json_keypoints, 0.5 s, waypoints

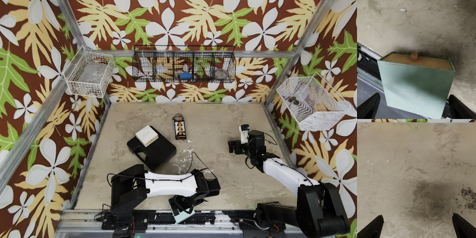R 352 -253 100, 75 10 -66, 10 -99 -5, 94. L 52 47 54, -10 21 -97, 43 -87 -23, 94. Camera -117 67 883, 63 0 -78, 0 -100 0
{"right": {"points": [262.9, -266.1, 178.9, 346.8, -196.7, 102.7, 358.1, -310.3, 97.5]}, "left": {"points": [63.3, 22.0, 170.9, 76.2, -3.0, 41.1, 26.9, 96.4, 67.1]}}

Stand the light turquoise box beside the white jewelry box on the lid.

{"right": {"points": [263.2, -266.0, 179.1, 347.1, -196.6, 102.8, 358.4, -310.2, 97.6]}, "left": {"points": [56.5, 38.0, 167.6, 73.0, 4.8, 40.0, 22.8, 106.1, 58.5]}}
